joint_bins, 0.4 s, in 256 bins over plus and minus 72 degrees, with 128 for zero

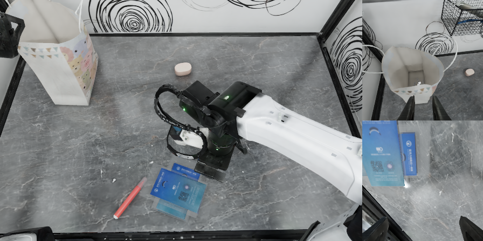R joints 44 98 77 -71 0 -25, 216 -93 120, -2 -2 -100, 93 -37 -1, 92. L joints 6 75 84 -38 11 7, 396 322 372, 88 -8 -47, -10 -99 -1, 24. Camera 3 1 721, 47 -1 -88, 0 -100 1

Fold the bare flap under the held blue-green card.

128 128 128 128 128 128 252 128 128 128 128 128 128 66
